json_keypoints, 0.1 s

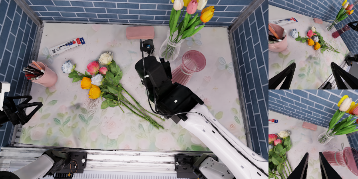R 391 -74 253, 82 1 -57, 19 -95 25, 28. L 236 380 196, 59 -59 -54, -35 -80 49, 92. Camera 146 -9 747, 26 0 -96, 3 -100 1
{"right": {"points": [292.8, -75.6, 321.7, 386.6, -51.5, 247.0, 395.6, -96.7, 258.8]}, "left": {"points": [164.9, 451.2, 260.9, 216.4, 335.2, 223.1, 255.5, 424.5, 168.0]}}

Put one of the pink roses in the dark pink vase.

{"right": {"points": [275.3, -72.4, 338.2, 347.1, -37.8, 245.4, 365.4, -80.6, 255.8]}, "left": {"points": [165.2, 451.4, 261.1, 216.6, 335.3, 223.4, 255.7, 424.7, 168.3]}}
